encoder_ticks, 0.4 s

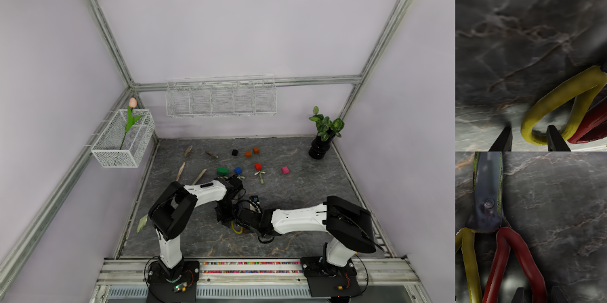R joints 68 97 49 -26 23 64, 185 -28 20, 47 9 -88, 2 -100 -9, 24. L joints -43 106 63 -52 19 -48, 177 65 19, -30 -19 -93, 14 -98 15, 31. Camera -131 63 880, 66 1 -75, -3 -100 -4
2819,3157,2610,1753,2312,2776,24,1557,3249,2761,1456,2259,1497,31

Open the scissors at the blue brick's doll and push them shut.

2819,3157,2610,1751,2313,2777,20,1557,3249,2761,1456,2258,1497,27
